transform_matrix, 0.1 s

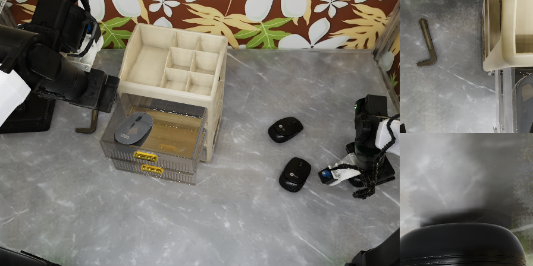R 287 -411 27, 14 -39 -91, 97 23 5, 61. L 323 216 269, 49 -5 -87, -23 -97 -7, 89. Camera -125 4 779, 57 0 -82, 0 -100 0
right matrix: -0.186 0.972 0.142 0.287 0.893 0.228 -0.388 -0.411 -0.409 0.055 -0.911 0.027; gripper: 0.061
left matrix: 0.843 -0.228 0.487 0.323 -0.235 -0.971 -0.047 0.216 0.484 -0.075 -0.872 0.269; gripper: 0.089

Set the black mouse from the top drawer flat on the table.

right matrix: -0.201 0.974 0.109 0.282 0.900 0.227 -0.371 -0.408 -0.386 0.024 -0.922 0.018; gripper: 0.057
left gripper: 0.090
